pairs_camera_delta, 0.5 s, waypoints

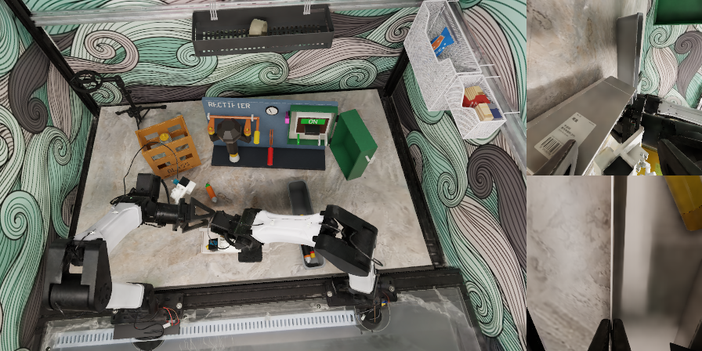R -40 227 970, -4 45 89, -3 -89 45, 2. L -162 122 926, 92 14 37, 40 -44 -80, 71. Camera 992, -1 -46 -89

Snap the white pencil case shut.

R: position x=+4 y=+4 z=+3 rotation rx=-0.4 ry=+1.3 rz=-0.6 grip=+15 | L: rotation rx=+0.4 ry=-0.1 rz=-0.2 grip=+1
